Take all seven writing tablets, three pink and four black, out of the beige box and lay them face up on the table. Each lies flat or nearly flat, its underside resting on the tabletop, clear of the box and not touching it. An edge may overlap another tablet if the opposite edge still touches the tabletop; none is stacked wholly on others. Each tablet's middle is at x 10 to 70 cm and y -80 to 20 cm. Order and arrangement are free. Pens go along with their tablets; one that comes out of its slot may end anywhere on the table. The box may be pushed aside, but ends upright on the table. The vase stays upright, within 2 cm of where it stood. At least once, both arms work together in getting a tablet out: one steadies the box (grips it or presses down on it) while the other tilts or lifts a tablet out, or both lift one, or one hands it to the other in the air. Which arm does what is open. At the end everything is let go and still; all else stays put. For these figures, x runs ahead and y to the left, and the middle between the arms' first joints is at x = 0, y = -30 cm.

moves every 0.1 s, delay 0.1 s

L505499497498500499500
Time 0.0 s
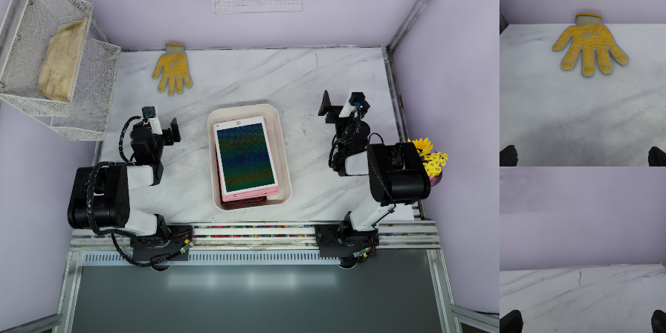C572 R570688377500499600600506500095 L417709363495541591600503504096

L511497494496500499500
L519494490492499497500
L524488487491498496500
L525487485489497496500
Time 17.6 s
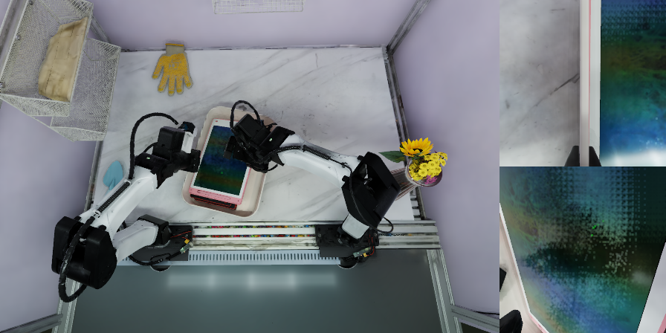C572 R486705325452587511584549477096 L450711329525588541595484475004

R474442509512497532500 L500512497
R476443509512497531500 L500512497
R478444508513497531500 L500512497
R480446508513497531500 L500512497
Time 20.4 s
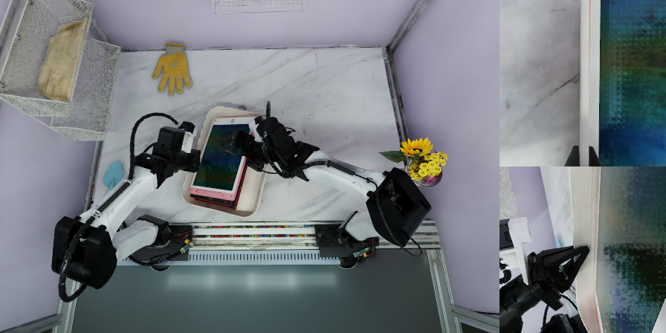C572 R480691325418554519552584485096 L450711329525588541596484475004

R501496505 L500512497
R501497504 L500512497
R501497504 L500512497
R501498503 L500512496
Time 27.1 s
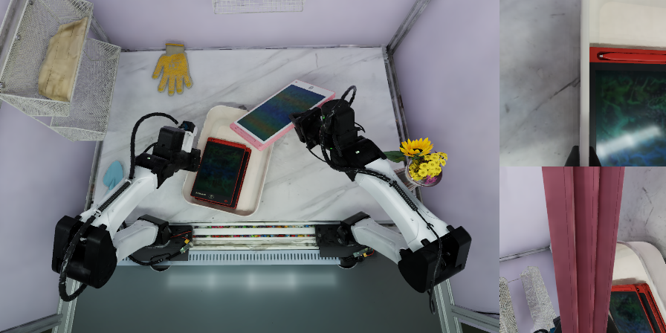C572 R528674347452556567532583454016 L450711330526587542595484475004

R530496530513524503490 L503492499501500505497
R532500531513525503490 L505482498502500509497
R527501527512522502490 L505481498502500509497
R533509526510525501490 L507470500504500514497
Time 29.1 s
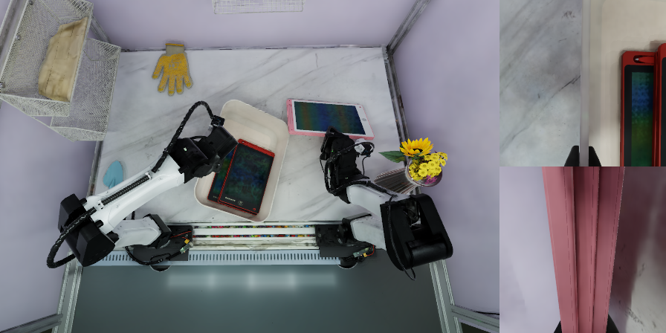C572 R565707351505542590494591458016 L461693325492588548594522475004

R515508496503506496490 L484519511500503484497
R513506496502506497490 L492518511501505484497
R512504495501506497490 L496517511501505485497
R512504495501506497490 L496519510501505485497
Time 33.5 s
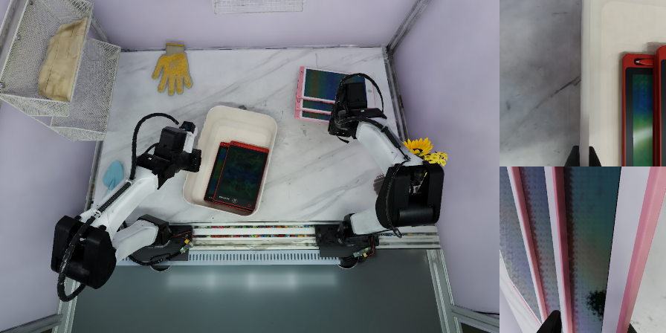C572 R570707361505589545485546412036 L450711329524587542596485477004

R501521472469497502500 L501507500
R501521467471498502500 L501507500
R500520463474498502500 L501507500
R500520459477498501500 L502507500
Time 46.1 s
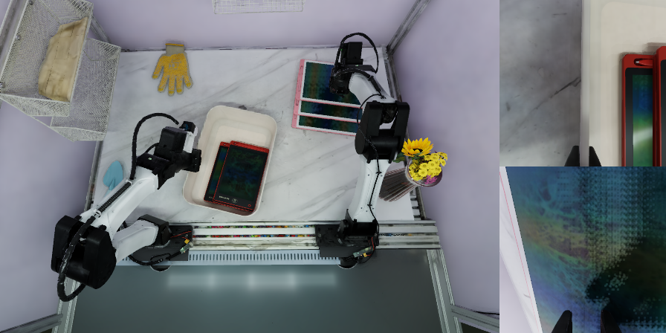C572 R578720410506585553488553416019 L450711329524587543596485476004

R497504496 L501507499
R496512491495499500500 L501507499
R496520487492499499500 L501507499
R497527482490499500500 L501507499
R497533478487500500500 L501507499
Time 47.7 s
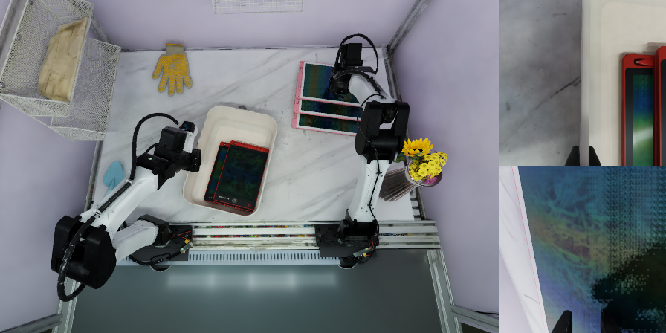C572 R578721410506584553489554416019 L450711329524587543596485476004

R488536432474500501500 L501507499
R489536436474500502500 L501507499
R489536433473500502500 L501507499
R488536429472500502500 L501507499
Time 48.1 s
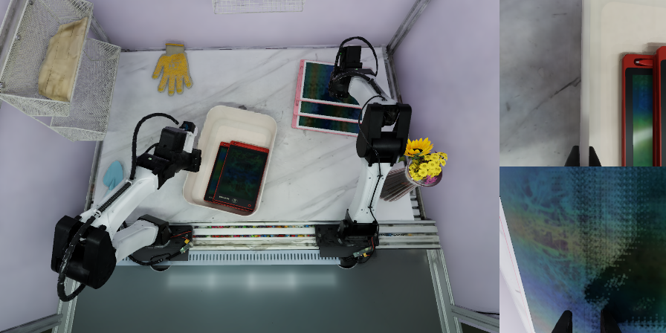C572 R577720405506586551489551415019 L450711329524587543596485476004

R488536432473500502500 L501507499
R487535428472500502500 L501507499
R489535436474500502500 L501507499
R488534429472499502500 L501507499
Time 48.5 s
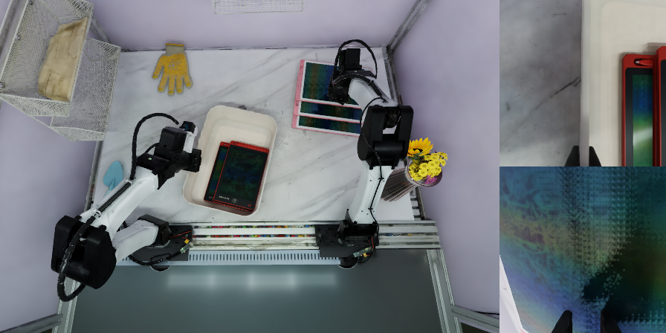C572 R576721400506588547488547413019 L450711329524587543596485476004

R489534434474499502500 L501507499
R487534427472500503500 L501506499
R488533433473500502500 L501507499
R487532427472500502500 L501507499
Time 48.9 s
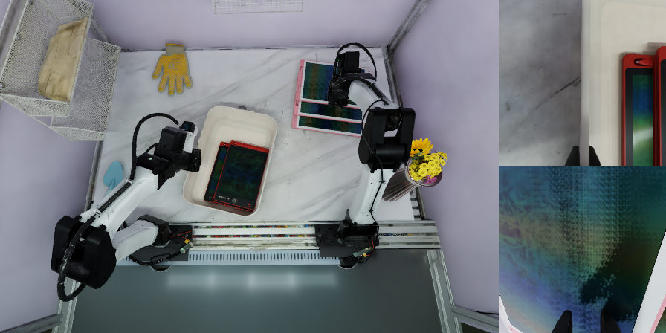C572 R575721395505590543488543411019 L450711329524587543596485476004

R489532432473500502500 L501507499
R490532436474500502500 L501507499
R489531432473500502500 L501507499
R490531435474500502500 L501507499
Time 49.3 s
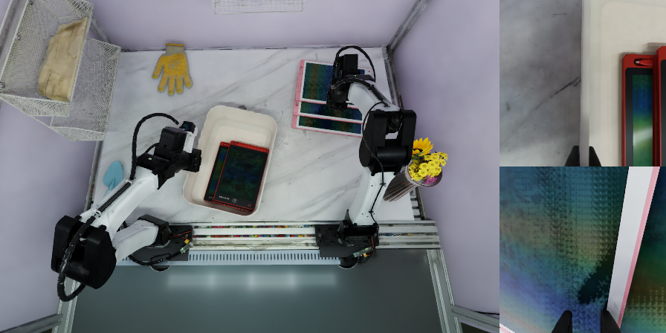C572 R574721390505592540488540409019 L450711329524587543596485476004

R488530425472500502500 L501507499
R490530431473500502500 L501507499
R488529424472500502500 L501507499
R488523426474500502500 L501507499
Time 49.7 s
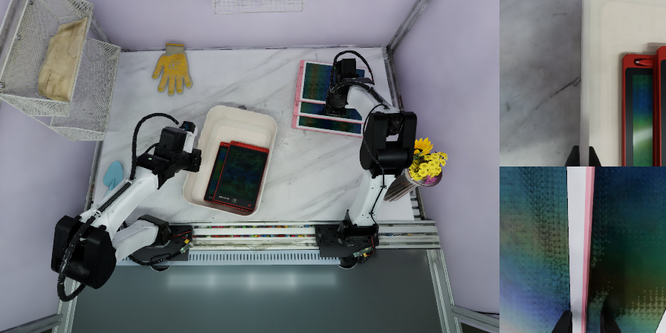C572 R572722384504594533488534407019 L450711329524587543596485476004

R489523430475500502500 L501507499
R488523426473500502500 L501507499
R488524422472500503500 L501507499
R489524426473500502500 L501507499
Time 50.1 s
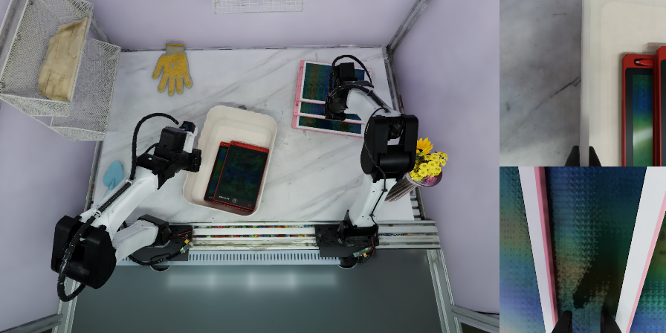C572 R571722377504596528488529405019 L450711329524587543596485476004

R489523422472500502500 L501507499
R491523431474500502500 L501507499
R490522425473500502500 L501507499
R490517426475500502500 L501507499
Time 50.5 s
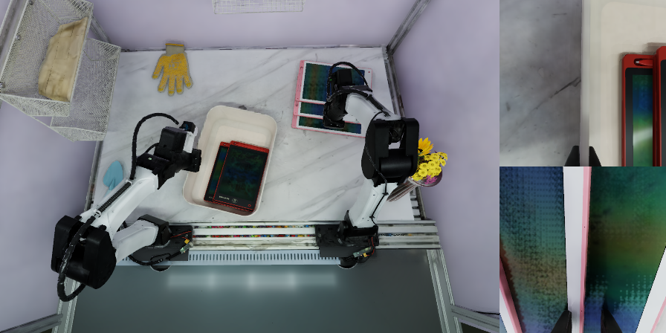C572 R569724369502598521488521403020 L450711329524587543596485476004

R492517429475500501500 L501507499
R491516427475501501500 L501507499
R492515429475501501500 L501507499
R491515423474501501500 L501507499
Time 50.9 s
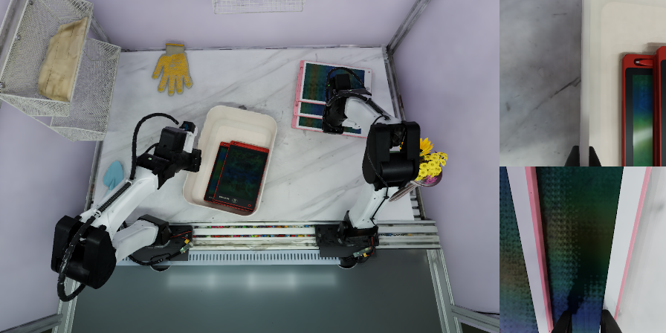C572 R567724362502599515488515402019 L450711329524587543596485476004

R491515425476501501500 L501507499
R492512432480501501500 L501507499
R494512434481501501500 L501507499
R494511438482501500500 L501507499
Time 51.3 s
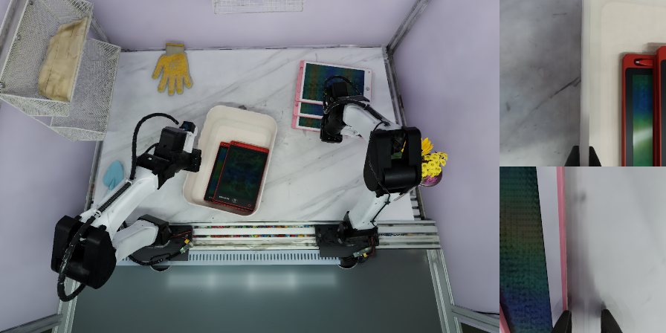C572 R564726351500600507489507401019 L450711329524587543596485476004

R496508447484501500500 L501507499
R496508451485501500500 L501507499
R498508457486501500500 L501507499
R498508459486501500500 L501507499
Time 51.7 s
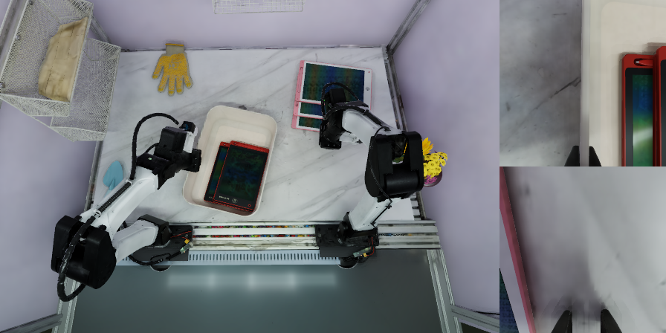C572 R563726347500600505489505401019 L450711329524587543596485476004

R499506466488501500500 L501507499
R500505470490502500500 L501507499
R500501477493502499500 L501507499
R500498485496502499500 L501507499
R501490490499502499500 L501507499
R501483496502501499500 L501507499
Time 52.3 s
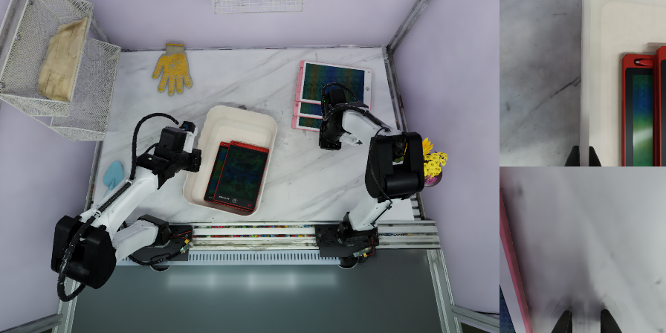C572 R563726346500600505488505401019 L450711329524587543596485476004

R501473500503501499500 L501507499
R501463504505501498500 L501507499
R510464516507501498500 L501507499
R519470522507501498500 L501507499
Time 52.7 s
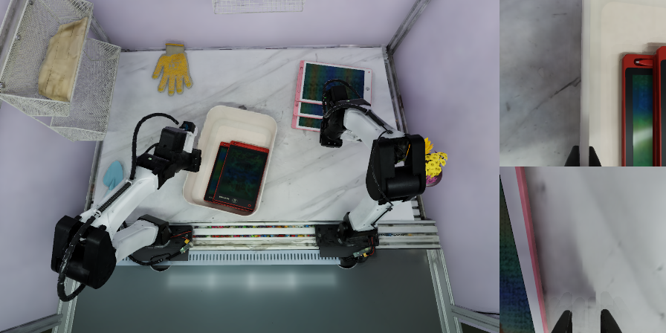C572 R563721349500600509488509401019 L450711329524587543596485476004

R524478525505501498500 L501507499
R522486516502501497500 L501507499
R514494515500500497500 L501507499
R507500512498499498500 L501507499
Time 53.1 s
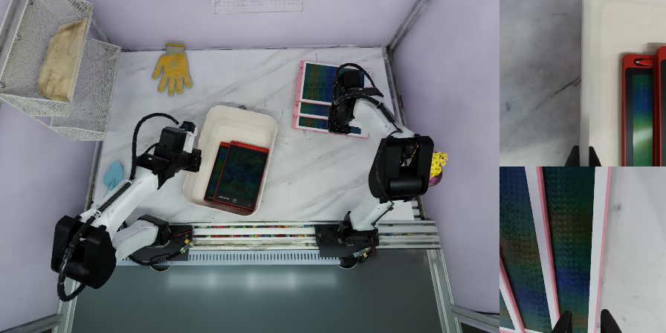C572 R569714360501598518486518403019 L450711329524587543596485476004

R505500515499499498500 L501507499
R506499513 L501507499
R506498510500500498500 L501507499
R506498507 L501507499
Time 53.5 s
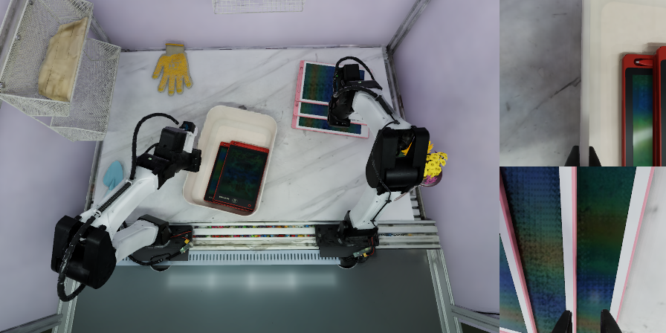C572 R569714366501598519488519403019 L450711329524587543596485476004

R505499504 L501507499
R505500504 L501507499
R505501503 L501506499
R506501503 L501506499
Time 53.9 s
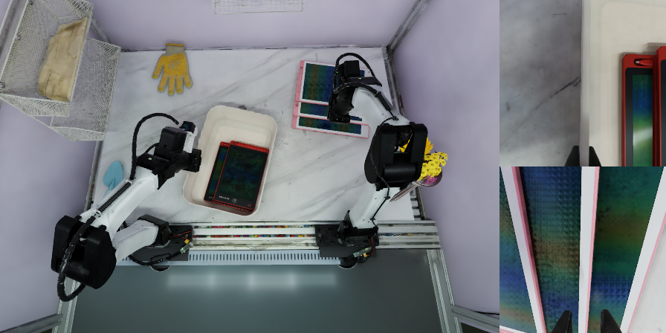C572 R570715370501598520488520403019 L450711329524587543596485476004

R506501502 L501507499
R505500499 L501507499
R505500497 L501507499
R504499495 L501507499
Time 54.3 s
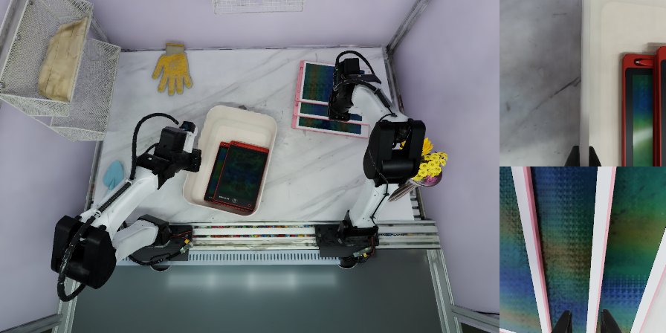C572 R570715371501598520488520403019 L450711329524587543596485476004

R504499495 L501507499
R504499495 L501507499
R504499495 L501507499
R504499495 L501506499
R503499496 L501507499
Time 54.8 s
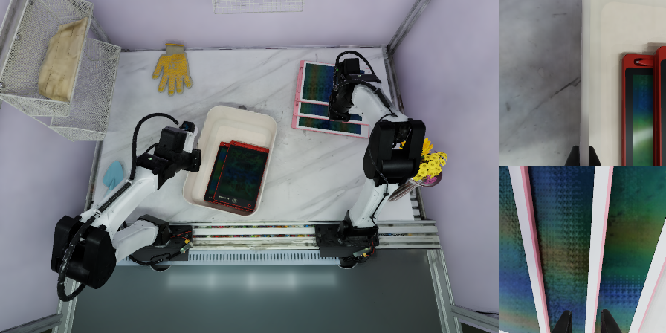C572 R571715371502598519488519403019 L450711329524587543596485476004

R502499498 L501507499
R500498499 L501507499
L501507499
L501507499
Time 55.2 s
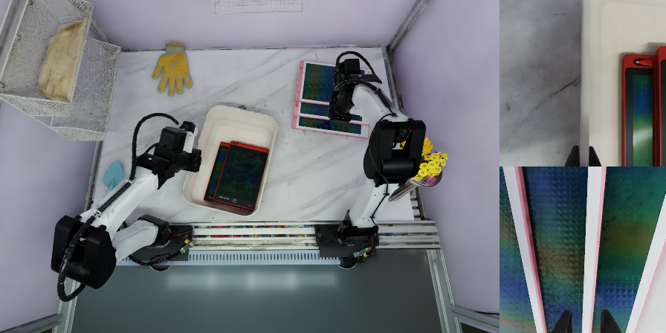C572 R571716370502598518488518402019 L450711329524587543596485476004

R500498501 L501507499
R499498501 L501507499
R499498501 L501507499
R499498501 L501507499
L501507499
L501507499
L501507499
R506499514505502500516 L501507499
R513499527510503499516 L501507499
R520501539514504499509 L501507499
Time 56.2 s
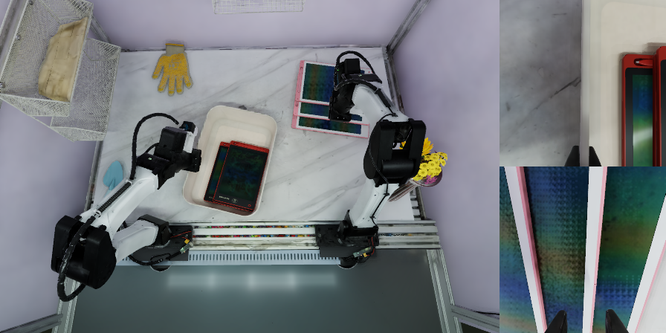C572 R572714372503598520487520403035 L450711329524587543596485476004

R523504545516504498500 L501507499
R516515536511502498500 L501507499
R508522525506500499500 L501507499
R502525515 L501507499
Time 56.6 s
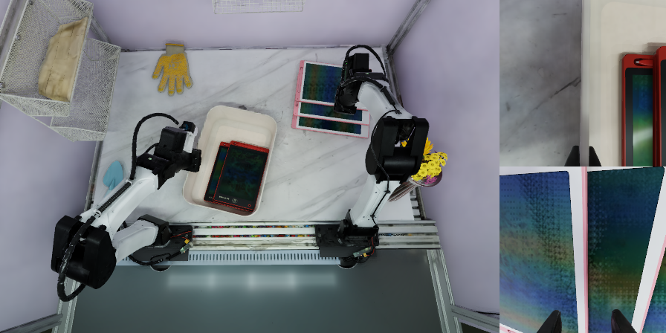C572 R578716382505595532483532407035 L450711329524587543596485476004

R500524508 L501507499
R500520503500499500500 L501506499
R500519498 L501507499
R500519496497499500500 L501507499
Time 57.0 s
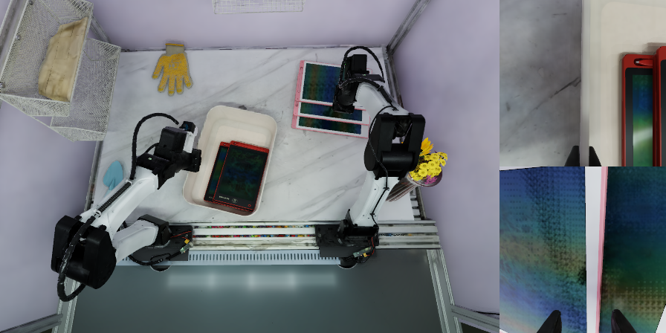C572 R578718385505594534483535408035 L450711329524587543596485476004

R500519495496499500500 L501507499
R501517501497499499500 L501507499
R503515507499499499500 L501507499
R505511517502499497500 L501507499
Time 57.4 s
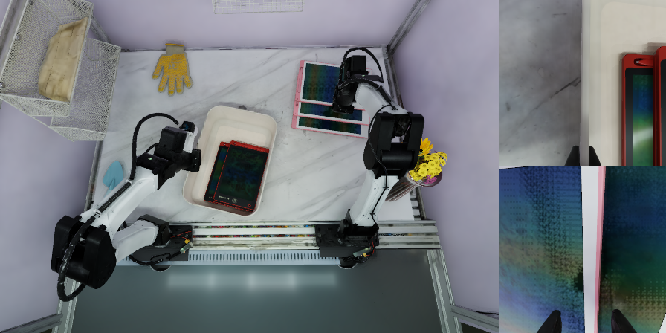C572 R578720385505594533483533407035 L450711329524587543596485476004

R508505525505499495500 L501507499
R510503530507498494500 L501507499
R512504532508497493500 L501507499
R512506533509497492500 L501506499
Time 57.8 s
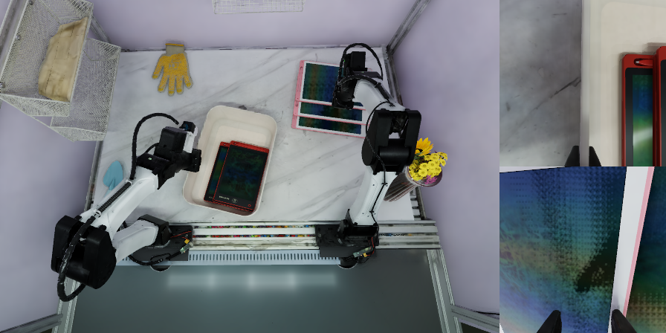C572 R580719391508592537485538409035 L450711329524587543596485476004

R513507533509496491500 L501507499
R513506534509496491500 L501506499
R513505535510496491500 L501507499
R513506534509496492500 L501507499
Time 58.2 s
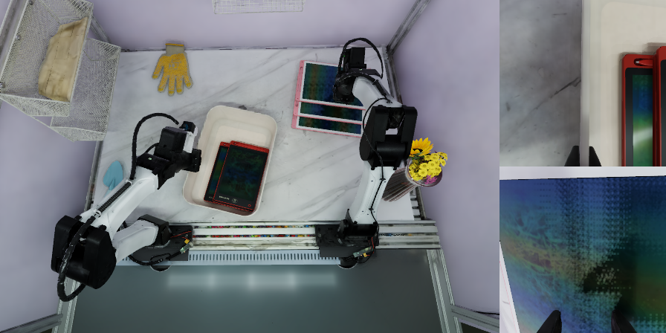C572 R582719400513588545491547412035 L450711329524587543596485476004

R512508531508496492500 L501506499
R511507528508497493500 L501506499
R510508524507497494500 L501507499
R508508519505498495500 L501507499
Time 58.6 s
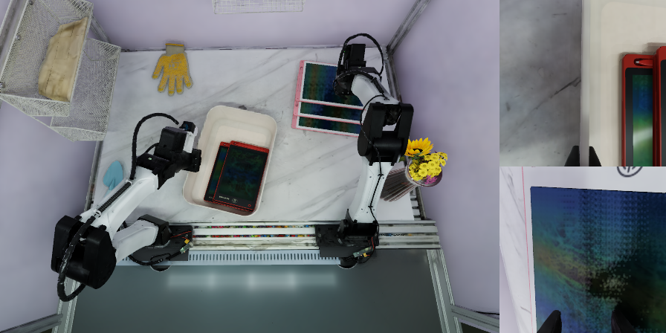C572 R585719408517583553497554416035 L450711329524587543596485476004

R507508516504498496500 L501507499
R506507512503498497500 L501507499
R505507508502499497500 L501507499
R504507507502499498500 L501507499
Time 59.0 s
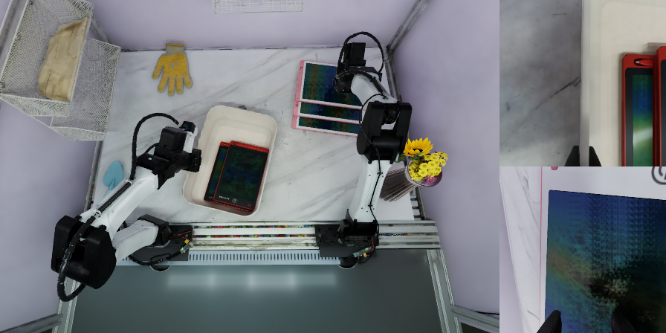C572 R586719411519581555500556417035 L450711329524587543596485476004

R504507506 L501507499
R501502501 L501507499
R498498497 L501507499
R496488486498500501500 L501507499
